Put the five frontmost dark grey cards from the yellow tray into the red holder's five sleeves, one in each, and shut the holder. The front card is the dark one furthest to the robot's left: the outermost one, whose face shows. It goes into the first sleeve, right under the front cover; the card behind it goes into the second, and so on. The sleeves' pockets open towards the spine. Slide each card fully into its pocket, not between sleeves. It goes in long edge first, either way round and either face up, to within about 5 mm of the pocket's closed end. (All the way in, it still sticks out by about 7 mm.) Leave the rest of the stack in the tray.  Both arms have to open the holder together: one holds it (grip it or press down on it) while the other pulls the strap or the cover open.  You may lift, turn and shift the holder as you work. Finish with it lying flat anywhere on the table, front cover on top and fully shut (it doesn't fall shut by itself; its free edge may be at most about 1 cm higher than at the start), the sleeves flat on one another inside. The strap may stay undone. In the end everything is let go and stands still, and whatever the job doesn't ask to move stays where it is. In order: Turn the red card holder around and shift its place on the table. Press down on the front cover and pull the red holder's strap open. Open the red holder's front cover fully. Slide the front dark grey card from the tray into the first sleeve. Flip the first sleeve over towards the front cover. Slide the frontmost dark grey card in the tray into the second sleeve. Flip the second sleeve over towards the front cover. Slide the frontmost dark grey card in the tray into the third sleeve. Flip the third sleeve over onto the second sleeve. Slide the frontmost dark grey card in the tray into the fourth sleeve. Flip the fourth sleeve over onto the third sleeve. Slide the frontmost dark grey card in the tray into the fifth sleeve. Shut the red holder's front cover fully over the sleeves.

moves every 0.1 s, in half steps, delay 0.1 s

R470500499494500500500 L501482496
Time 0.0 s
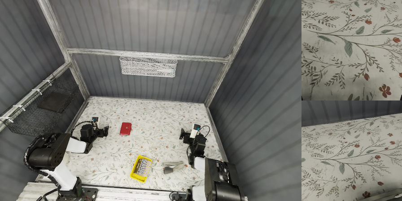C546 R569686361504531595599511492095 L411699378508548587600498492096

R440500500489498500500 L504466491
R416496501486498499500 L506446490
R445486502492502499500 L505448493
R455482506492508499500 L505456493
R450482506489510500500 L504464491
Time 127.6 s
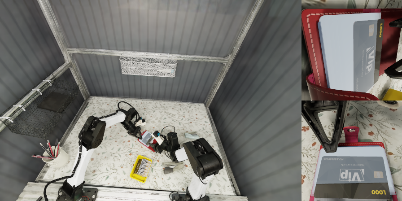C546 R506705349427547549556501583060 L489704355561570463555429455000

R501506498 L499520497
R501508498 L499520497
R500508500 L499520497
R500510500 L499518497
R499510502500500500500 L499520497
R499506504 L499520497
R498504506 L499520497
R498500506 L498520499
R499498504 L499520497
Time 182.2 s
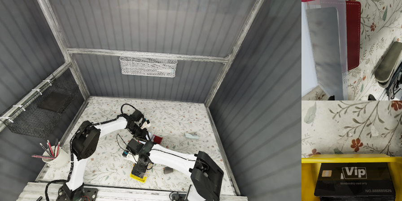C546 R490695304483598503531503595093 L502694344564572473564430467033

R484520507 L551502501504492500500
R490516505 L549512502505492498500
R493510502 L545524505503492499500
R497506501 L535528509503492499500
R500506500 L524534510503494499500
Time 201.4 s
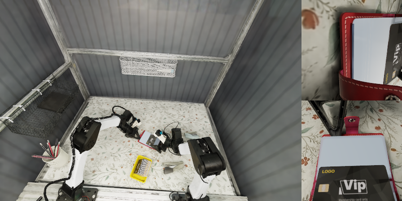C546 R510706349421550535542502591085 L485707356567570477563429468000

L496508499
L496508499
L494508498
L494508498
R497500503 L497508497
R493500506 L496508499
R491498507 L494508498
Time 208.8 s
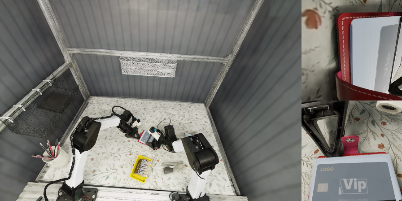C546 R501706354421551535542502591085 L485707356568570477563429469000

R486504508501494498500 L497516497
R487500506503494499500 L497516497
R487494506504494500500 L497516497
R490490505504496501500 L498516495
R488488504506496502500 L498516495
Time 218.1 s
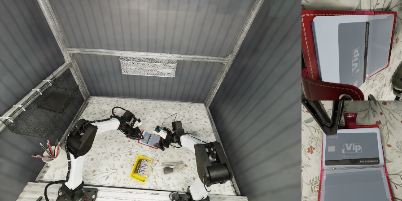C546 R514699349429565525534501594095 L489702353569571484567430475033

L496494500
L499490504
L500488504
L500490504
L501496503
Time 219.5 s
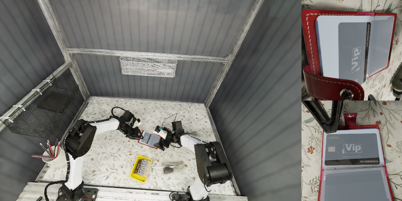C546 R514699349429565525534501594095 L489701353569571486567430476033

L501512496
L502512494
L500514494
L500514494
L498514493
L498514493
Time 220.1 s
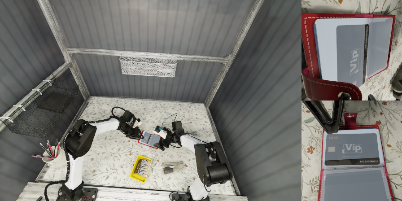C546 R514699349429565525534501594095 L489701354569571486567430476033

L500512496
L499510497
L500508500
L500508500
L500508500
L500506500
hold
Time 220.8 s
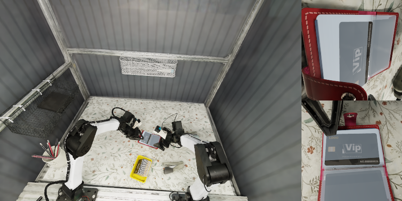C546 R514699349429565525534501594095 L489702353569571485568430476033

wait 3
L500492500
L500486500
L502486501
L504486500
L504486500
L504486501
L502484501
L501484503
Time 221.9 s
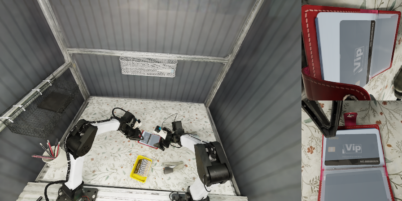C546 R514699349429565525534501594095 L489703353568572485568430477033

L501484503
L501486503
L501488503
L500490500
L502490501
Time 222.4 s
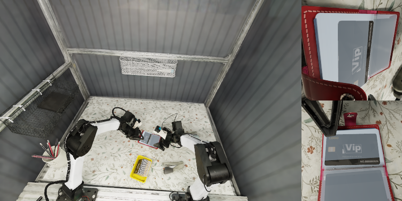C546 R514699349429565525534501594095 L489702353568572484568430477033

L502490501
L501490503
L501492503
L501492503
L501492503
L501494503
L500498500
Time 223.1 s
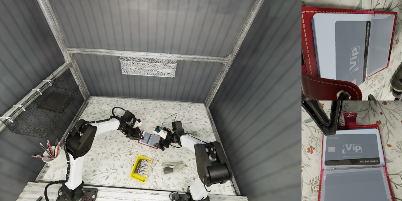C546 R514699349429565525534501594095 L489701353568571485568430477033

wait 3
L500506500
L498510499
L498514499
L498516499
L498516499
L499516497
L499516497
L499516497
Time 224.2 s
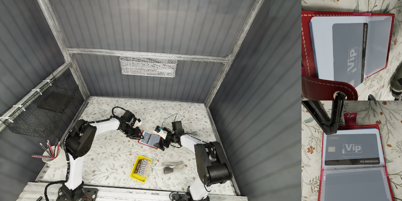C546 R514699349429565525534501594095 L490700353569571486567430476033

L497516497
L498516495
L497514497
L499512497
L498510499
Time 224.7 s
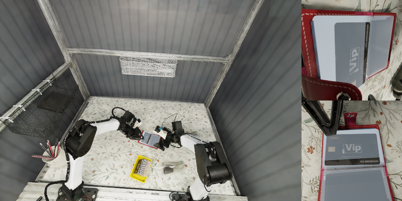C546 R514699349429565525534501594095 L489701353569571486567430476033

L499510497
L499510497
L499508497
L498504499
hold
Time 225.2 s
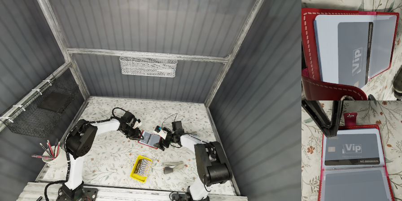C546 R514699349429565525534501594095 L489702353569571485568430476033

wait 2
L501502498
L503502499
L505502498
L508502497
L510498497
L510498497
L510496497
L512494498
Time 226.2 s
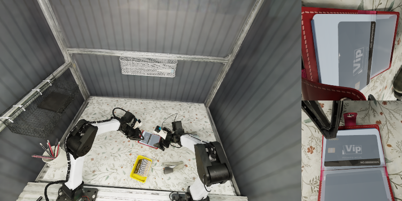C546 R514699349429565525534501594095 L490702353569571485567430476033

L512488498
L512484496
L514478497
L513472499
L511472500
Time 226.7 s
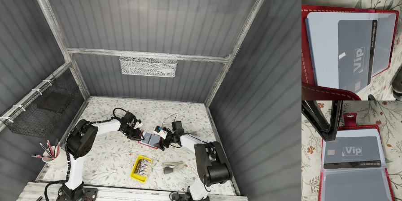C546 R514699349429565525534501594095 L491702352568571484568430477033

L507474503
L506476507
L506476507
L506474507
L506476507
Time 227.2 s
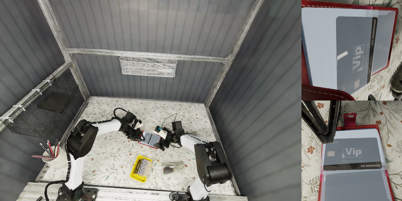C546 R514699349429565525534501594095 L491702351568571483568430477033

L506476507
L504478506
L502482505
L501484503
L501488503
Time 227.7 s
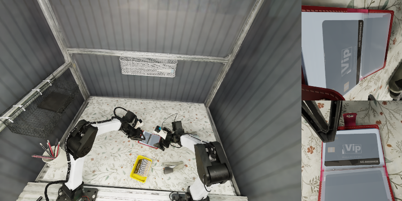C546 R514699349429565525534501594095 L492700352568572484568430477033

L501494503
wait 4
L491504501
L486504503500498500500
L481504505
L480504503
L480508503
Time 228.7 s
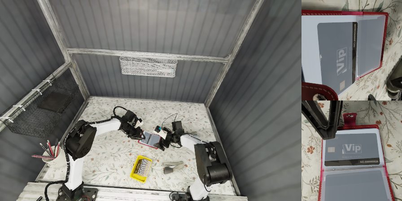C546 R514699349429565525534501594095 L492699352568571485568430477033

L483512500
L487516495
L488520493
L488520493
L489518496
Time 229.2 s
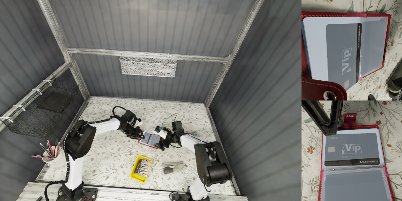C546 R514699349429565525534501594095 L491699353568572486568430477033

L492514499
L492514499
L492512499
L496508499
L500504500
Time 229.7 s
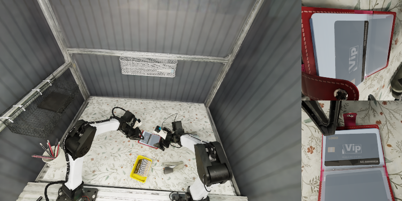C546 R514699349429565525534501594095 L489701353568572486568431477033

hold
hold
hold
hold
hold
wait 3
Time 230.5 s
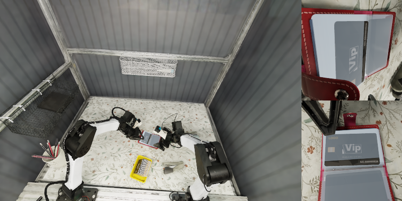C546 R514699349429565525534501594095 L489701353569571486568430476033

hold
L498504499
L496506500
L496508499
L498512499
L498516499
L498518499
L496518499
L496514499
L496512499
L496510499
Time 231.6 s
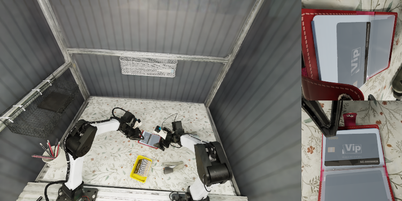C546 R514699349429565525534501594095 L490702353569571486567430476033

L496510499
L496510499
L497508497
L499504497
hold
hold
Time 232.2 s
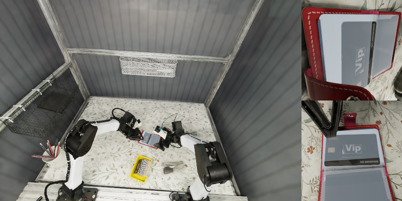C546 R514699349429565525534501594095 L489703353569571486568430477033

hold
L503500497
L506500496
L509500495
L510500497
L507500498
L507500498
L507500498
L507500498
L507500498
L505500498
L504500500
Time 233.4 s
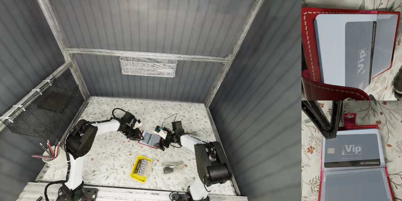C546 R514699349429565525534501594095 L490703352569571486567430476033

hold
hold
hold
L497502503
hold
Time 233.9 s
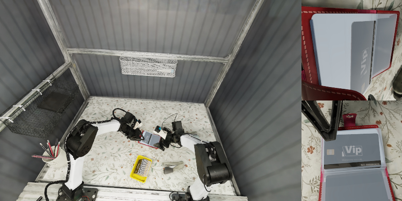C546 R514699349429565525534501594095 L490703352569571486568430477033

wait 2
L499500502
L504498501
L504498500
L507496498
L507496498
L507496498
L507496498
L507496498
L506496500
L504496501
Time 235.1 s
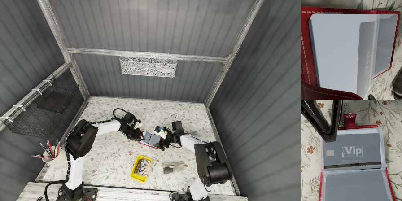C546 R514699349429565525534501594095 L491703352568572486568430477033

L501496503
L499496502
L499496502
L499496502
L499496502
L499496502
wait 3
L503494499
L505492498
L507488498
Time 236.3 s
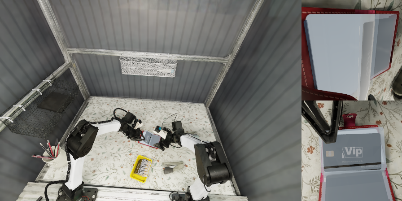C546 R514699349429565525534501594095 L491703352568572486568431477033

L508484497
L508486497
L506488496
L503488499
L503488499
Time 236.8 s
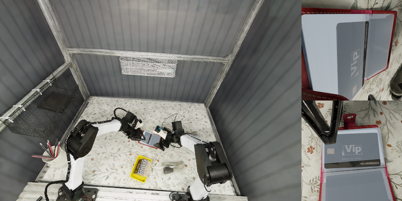C546 R514699349429565525534501594095 L492702352568572485568430478033

L502488501
L502490501
L502490501
L502490501
L502490501
L502490501
L501490503
L501492503
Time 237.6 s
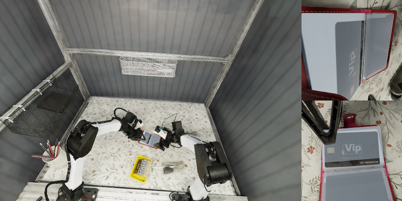C546 R514699349429565525534501594095 L492702352568572485568430478033

L502494501
hold
hold
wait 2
R486488475497500490500 L503494499
R474478451493500480500 L507488498502498501500
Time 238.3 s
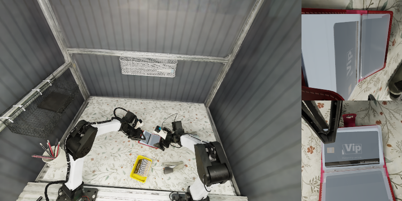C546 R515699349429566525534501594095 L492701352568571486568430477033

R471472443490500477500 L508486497
R471464433487500473500 L510482497
R476468430485504468500 L509484499
R480470441486506471500 L506490500
R478466440487506467500 L510488497
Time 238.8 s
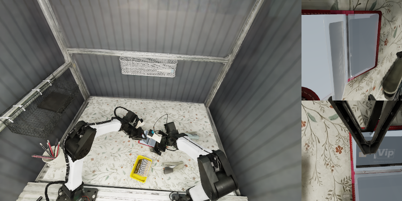C546 R507695337439577519530501595095 L495697351569571486567430477033

R482466437486508464500 L515486495
R486472447488508470500 L512488496
R488480444489510472500 L507494498
R489488442489510472500
R479492434490508470500 L495504502
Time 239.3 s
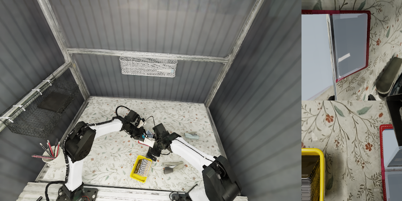C546 R502691325454588512529502596095 L498694350569571486567430476033

R474492434492508471500 L494504504
R488492461495510479500 L494504504
R492498467495512481500 L497504503
R493504469495510481500
R486504464495508481500
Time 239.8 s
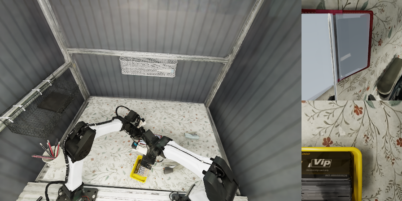C546 R497691314467594508530502595095 L497695350569572487568430477033

R491500475495506485500
R494498483496508488500
R495496485498506488500
R493496480497504490500
R492496482497504490500
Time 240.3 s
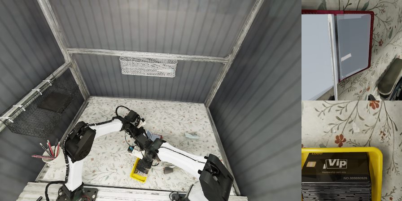C546 R494692309475597505531503595095 L497695350568572487568431477033

R493496484497504490500
R492496486499504491500
R493496484499502491500
R496496488498502493500
R498494493500502494500
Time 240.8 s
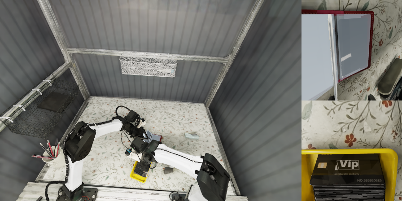C546 R493693305479598504531503595095 L497695350568572487568431477033

R501494498
R501492498
R498492499
R498492499
R498494499
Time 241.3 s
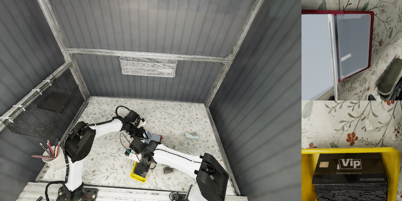C546 R493692305480598504532502595095 L497695350568572487568431477033

hold
hold
hold
hold
hold
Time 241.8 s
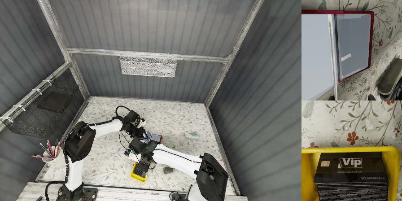C546 R493692305481598504532502595095 L497695350568572487568431477033

hold
R493506502 L512490496
R488512502 L524482492
R483516504 L537478489
R478518506 L544480485
R477516510 L545492483
R479514511502502505500 L544502487
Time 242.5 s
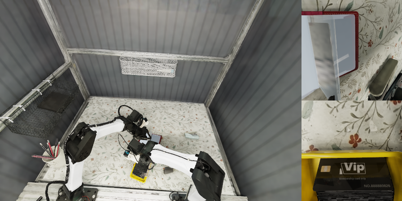C546 R492695304483599503532503595095 L503691348569571487567430476033

R479514511504502506500 L540516490497496503500
R479514511504502506500 L542528493497496503500
R484510509 L540546496499496504500
R489506506 L539556498499496504500
R494504504 L530558501
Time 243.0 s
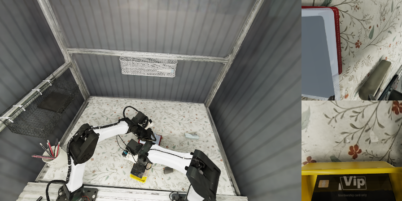C546 R489698305482598503532503595095 L511691344569571486567430477033

R497502503 L524552505
R497502503 L517550507
R497502501 L516554504
L488530508499498504476
L461506512499498504476
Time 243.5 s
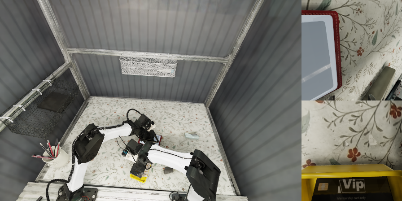C546 R488697306481598504533502594095 L515696345570571487567430477028

R503504499 L458498509499500504487
R503504499 L442486511
R505504498 L434474510
R505504498 L426476507
R505504498 L422484506
